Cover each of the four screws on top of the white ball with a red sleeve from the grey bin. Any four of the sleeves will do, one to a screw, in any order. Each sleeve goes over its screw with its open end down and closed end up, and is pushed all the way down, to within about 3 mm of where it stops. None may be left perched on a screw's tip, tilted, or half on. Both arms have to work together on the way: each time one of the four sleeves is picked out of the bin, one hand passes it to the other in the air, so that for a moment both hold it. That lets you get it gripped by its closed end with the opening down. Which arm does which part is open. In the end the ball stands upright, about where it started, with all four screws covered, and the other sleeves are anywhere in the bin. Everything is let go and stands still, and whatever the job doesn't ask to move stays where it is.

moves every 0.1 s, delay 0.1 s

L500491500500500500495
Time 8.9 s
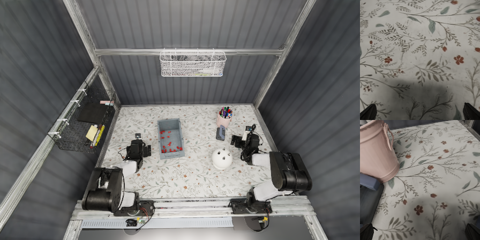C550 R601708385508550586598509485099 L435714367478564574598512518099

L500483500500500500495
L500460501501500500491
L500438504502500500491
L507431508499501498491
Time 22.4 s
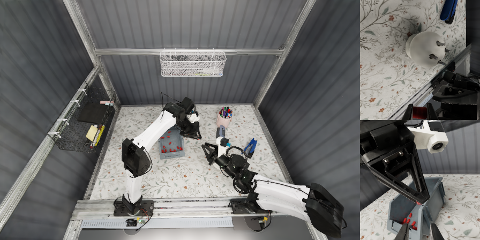C550 R532669347434501575571533562024 L527669356559580488576440476018

R499479502505500505500 L507477496503502492500
R499480502504500505500 L507478496503502492500
R499481502504500504500 L506478496503502492500
R499481502504500504500 L506479496503502492500
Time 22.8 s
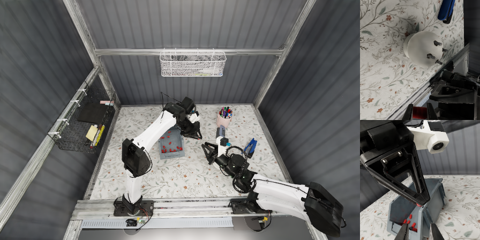C550 R532668348434500576571533562024 L527669356560579488575439476018

R499484502504500504500 L505480497504501493500
R500490501502500502500 L503482497504501495500
R500496500 L501485497503501496500
L500492499
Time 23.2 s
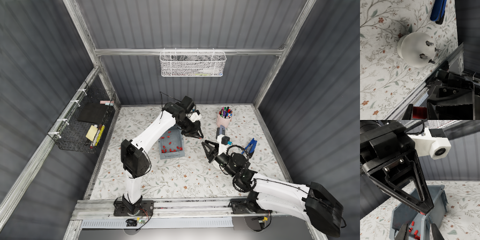C550 R532663348435495576570534563024 L529665355564576488572435474018

hold
R500502499 L500503501
R500502500 L499503501
R500502500 L499503501
R500502500 L499503501
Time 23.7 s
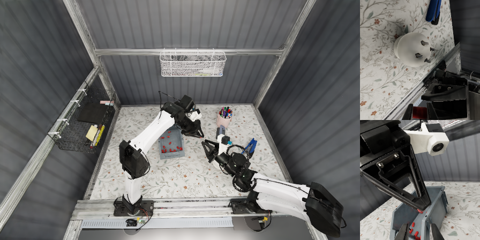C550 R532663348435495576570534563024 L529663354566575489570434473018

L499503501
L499503501
L500503501
L500503501
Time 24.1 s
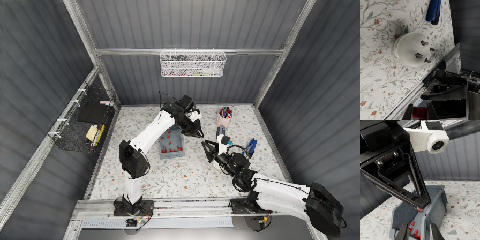C550 R532663348435496575570534563024 L529663354566575489570434473018

L500503501
R499498502501500501500 L500503501
R498497504 L500503501
R497496506502501501500 L500503501
R496494507502501502500 L500503501
R496493508503501503500 L500503500
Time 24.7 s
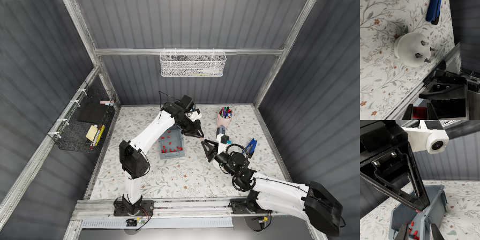C550 R531663349435496576571534562024 L529663354566575489570434473018

R498493506503501503500 L500503500
R498494504503500502500 L500503501
R498494503502500502500 L500503501
R498494503 L500503501
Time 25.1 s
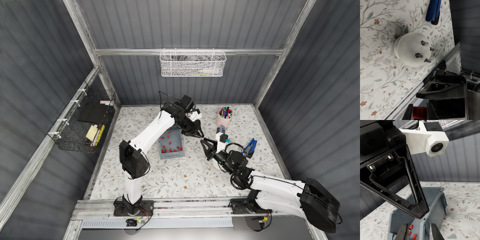C550 R530663351435495576571534562024 L529663354566575489570434473018

R498496502 L500502500
R499498501 L500502500
hold
hold
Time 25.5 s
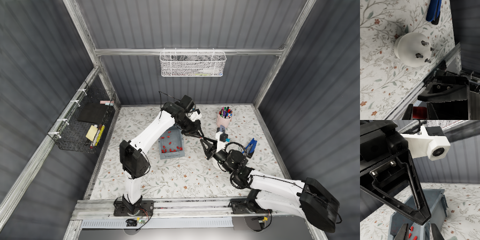C550 R530662352435494576571534562024 L529663355565575489570434473018

R499499502
R499500502
R498500504
R497499504
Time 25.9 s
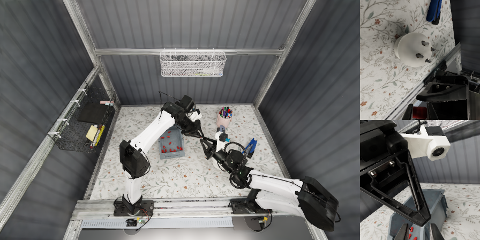C550 R530662352435494576571534562024 L529663355565575489571435473018

R497499504
R498497503
R499497502
R500498501
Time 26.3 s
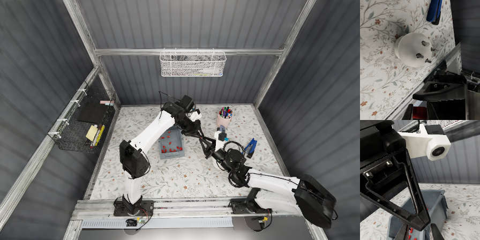C550 R529662353435494576571534562024 L529663355565575489571435473018

hold
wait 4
R499501500
R499501501
R499502501
